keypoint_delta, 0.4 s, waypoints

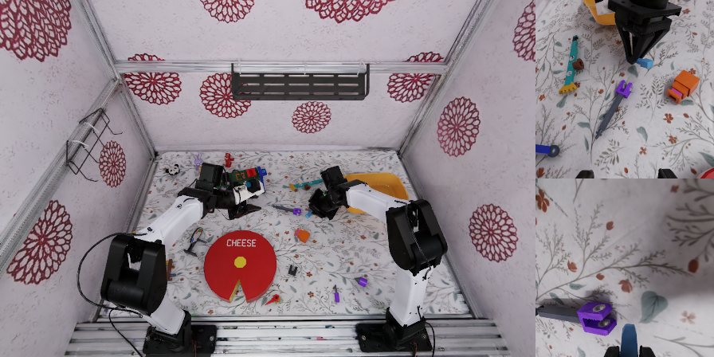R 168 836 538, -37 89 28, 75 46 -48, 11. L -37 711 486, 78 55 29, 21 20 -96, 37. Camera 885, 0 77 64, 100 0 0

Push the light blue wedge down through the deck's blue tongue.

R483480515411398510374401517 L527523525515467533533419502
